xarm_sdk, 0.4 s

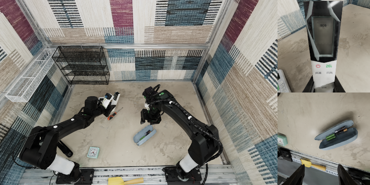R 235 -106 189, -5 30 -95, 4 -95 -30, 56. L 395 116 143, 66 -57 -49, -67 -74 -6, 28. Camera -114 -61 890, 64 0 -77, -2 -100 -1
right.set_servo_cartesian([235.3, -105.7, 188.8, -162.3, 2.0, 3.0])
right.set_gripper_position(511)
left.set_servo_cartesian([394.7, 116.4, 143.3, -173.3, -60.3, -48.3])
left.set_gripper_position(256)

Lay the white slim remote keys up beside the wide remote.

right.set_servo_cartesian([201.0, -127.4, 152.8, -173.4, -0.8, 22.5])
right.set_gripper_position(319)
left.set_servo_cartesian([409.1, 138.2, 109.9, -189.0, -40.2, -23.4])
left.set_gripper_position(143)
